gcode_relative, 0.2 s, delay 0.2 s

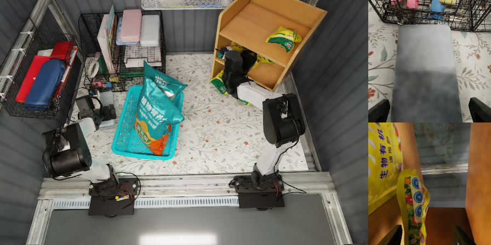R 492 -297 233, 75 -64 -17, 3 -22 98, 56. L 354 390 51, 69 9 -72, 14 -99 1, 89. Camera -186 -5 936, 46 1 -89, -2 -100 -2

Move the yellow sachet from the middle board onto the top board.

T1 G91 G1 X0.0 Y0.0 Z0.0 A0.0 B0.0 C0.0 S56.4
T2 G91 G1 X0.0 Y0.0 Z0.0 A0.0 B0.0 C0.0 S89.8
